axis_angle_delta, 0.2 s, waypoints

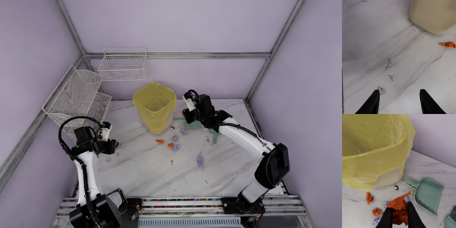R 412 -27 253, 67 44 -60, 54 -84 -2, 18. L 266 366 175, 60 -17 -78, -21 -98 5, 53. Camera -127 61 904, 63 -1 -78, -1 -100 0

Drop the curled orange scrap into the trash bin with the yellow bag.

right position: 1.0 2.4 5.2; rotation: 0.44 -0.86 0.27 7.1; gripper: 0.3
left position: -2.3 1.3 -3.2; rotation: 0.13 -0.51 -0.85 2.9; gripper: 5.4
